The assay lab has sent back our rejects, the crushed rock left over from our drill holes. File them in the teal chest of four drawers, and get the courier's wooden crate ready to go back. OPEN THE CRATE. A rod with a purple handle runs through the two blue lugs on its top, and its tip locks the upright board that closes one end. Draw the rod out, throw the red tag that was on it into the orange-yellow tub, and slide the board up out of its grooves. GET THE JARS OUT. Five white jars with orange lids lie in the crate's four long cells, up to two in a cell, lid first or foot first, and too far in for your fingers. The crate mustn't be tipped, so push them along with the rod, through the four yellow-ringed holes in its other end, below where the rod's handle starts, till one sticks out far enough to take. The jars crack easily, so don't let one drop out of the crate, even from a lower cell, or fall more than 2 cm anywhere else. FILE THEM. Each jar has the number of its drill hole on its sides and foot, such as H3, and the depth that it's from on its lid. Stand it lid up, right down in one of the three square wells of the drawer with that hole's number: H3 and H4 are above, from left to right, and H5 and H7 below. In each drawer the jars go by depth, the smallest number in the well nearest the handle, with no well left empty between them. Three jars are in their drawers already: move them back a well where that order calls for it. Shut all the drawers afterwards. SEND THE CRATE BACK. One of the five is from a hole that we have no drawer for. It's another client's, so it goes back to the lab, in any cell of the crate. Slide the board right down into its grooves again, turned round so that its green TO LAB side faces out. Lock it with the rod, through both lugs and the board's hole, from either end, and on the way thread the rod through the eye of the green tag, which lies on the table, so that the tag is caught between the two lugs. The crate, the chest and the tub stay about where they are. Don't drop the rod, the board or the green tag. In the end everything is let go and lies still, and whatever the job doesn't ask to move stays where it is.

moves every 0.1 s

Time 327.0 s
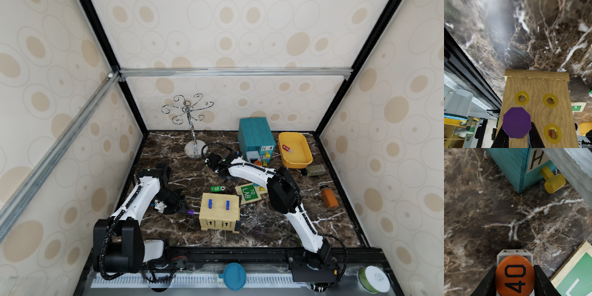C550 R520711379529582550587499451036 L467694322554583486508512599017

R498500499500500501492
R498500499500500501492
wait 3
R502481497498498499490
R505462495496496498490
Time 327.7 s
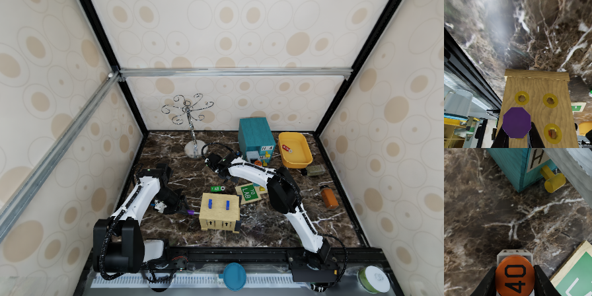C550 R520710378528583549588498452036 L467694322554583486508512599017

R504442502496488500490
R503427511499481503490
R509415517503477505490
R509425515505482505490
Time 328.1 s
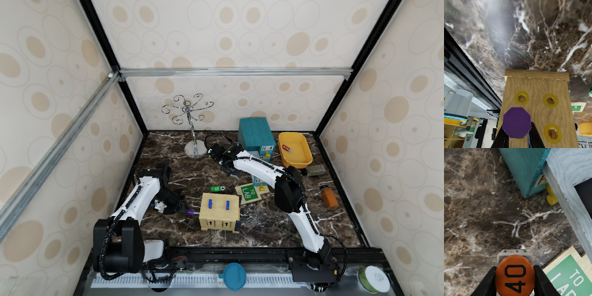C550 R521698380519586546594497466036 L467694322554583486508512599017

R509418516508480506490
R510418517509477505490
R513413520510473506490
R509425517510480506490
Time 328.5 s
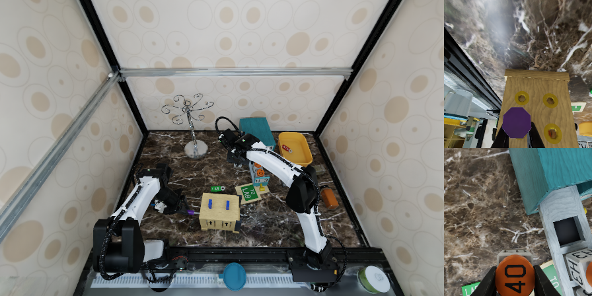C550 R524682385506587549599501486036 L467694322554583486508512599017

R517425524514479507490
R523429527515477507490
R528449530516479506490
R531465534518484505490
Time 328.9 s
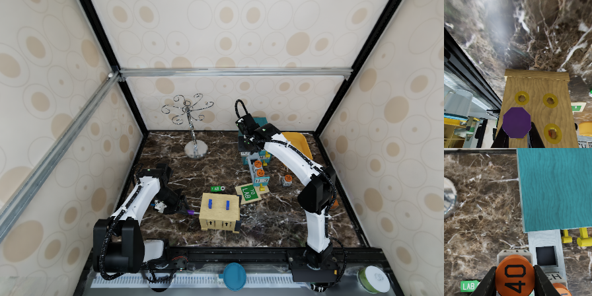C550 R533671393493584554600507503036 L467694322554583486508512599017

R525480533518488504490
R513485525521491508490
R507483517526495512490
R505481503523498511490
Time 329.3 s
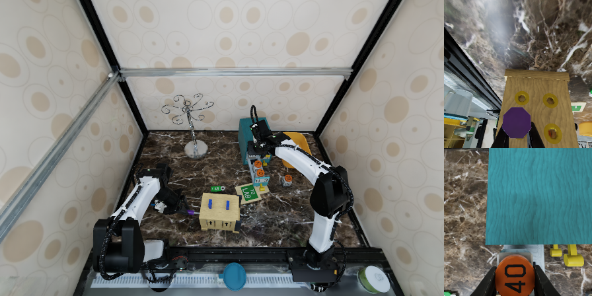C550 R543682395488582556599508510036 L467694322554583486508512599017

R503472502522500510490
R501467505520501509490
R500466507517501507490
R501471504514501506490
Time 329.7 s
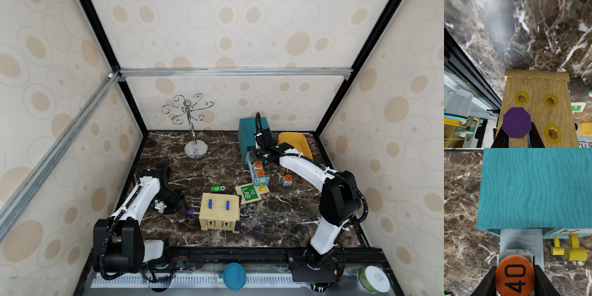C550 R544685393485578561599511511036 L467694322554583486508512599017

R502473503513501505490
R504476501511502504490
R504479500510502503490
R504481500509502503490
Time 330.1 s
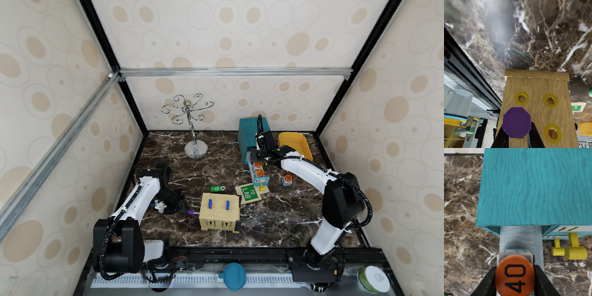C550 R544685392484575564599512511036 L467694322554583486508512599017

R505483499508502502490
R506485498507502501490
R507487497506502501490
R507488497505503501490
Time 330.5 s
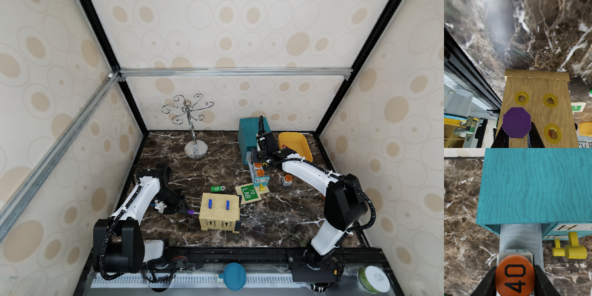C550 R545685391483574565599513511036 L467694322554583486508512599017

R507488498505503500490
R506488498504502500490
R507488498504502500490
R507488499504502500490
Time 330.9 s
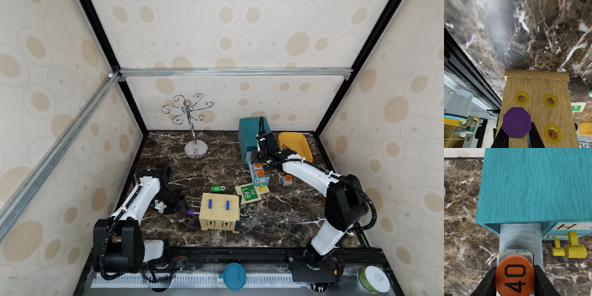C550 R545685391483573566598513511036 L467694322554583486508512599017

R506488498504502500490
R505488499504502500490
R503488501504502500490
R501488503504502501490
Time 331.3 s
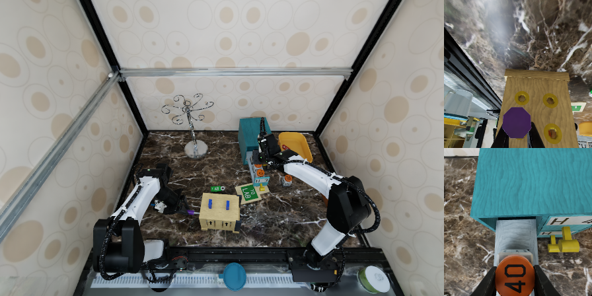C550 R547685390485573566599512510036 L467694322554583486508512599017

R500489504504501501490
R499491504503501502490
R498493504503500502490
R497494504
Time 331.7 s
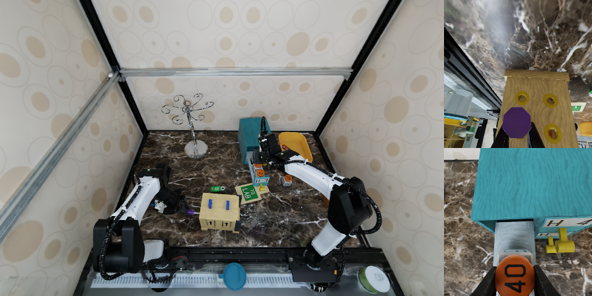C550 R547683390485572567599511509036 L467694322554583486508512599017

R497495503
R498496503
R498497502
R499498501
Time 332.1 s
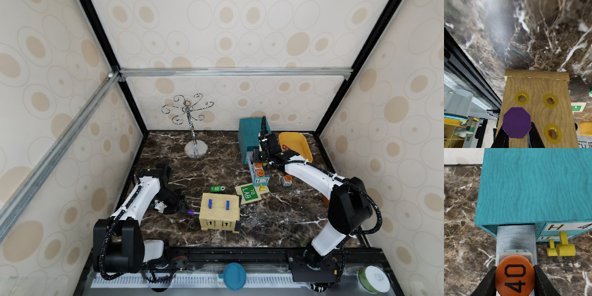C550 R547682391484571569599512510036 L467694322554583486508512599017

hold
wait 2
R497501500501500500490
R496502501503500500490
R497505499
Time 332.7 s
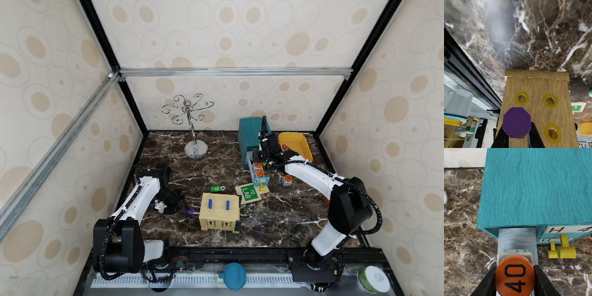C550 R546682391484569570599513510036 L467694322554583486508512599017

R499509497501501499490
R500511495
R501510496499500499490
R501510496
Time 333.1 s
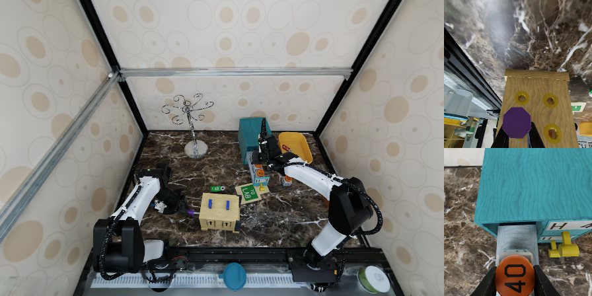C550 R546684391484569570599513510036 L467694322554583486508512599017

R501508497
R501506497
R501504498
R501503498
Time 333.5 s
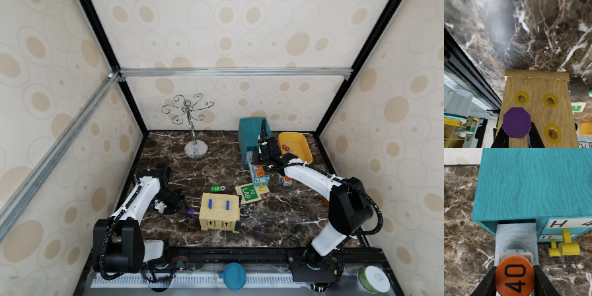C550 R546685390484569570599513510036 L467694322554583486508512599017

R500504498
R500504498
R501504498
R500503498
R500502499
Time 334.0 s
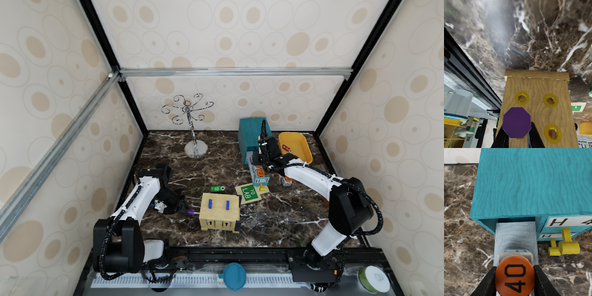C550 R547685390484570570599513510036 L467694322554583486508512599017

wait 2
R503501498
R506501497
R511503494
R514504493499500499490
R511503495
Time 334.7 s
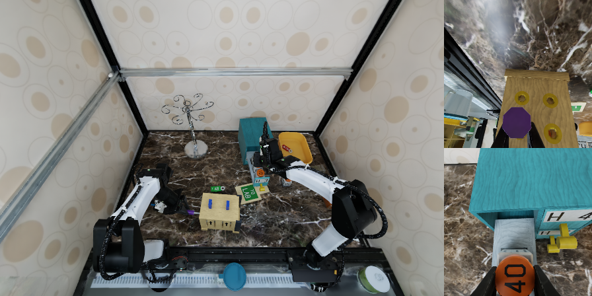C550 R547685388483568571599514510036 L467694322554583486508512599017

R509504496
R509512494492500494490
R510519490487500490490
R509521489482500485490
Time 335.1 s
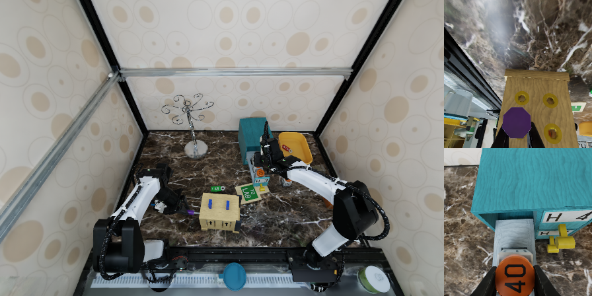C550 R548684388484569570599513510036 L467694322554583486508512599017

R508526488478499480490
R504525494481499483490
R502523496486499487490
R501521498489499491490
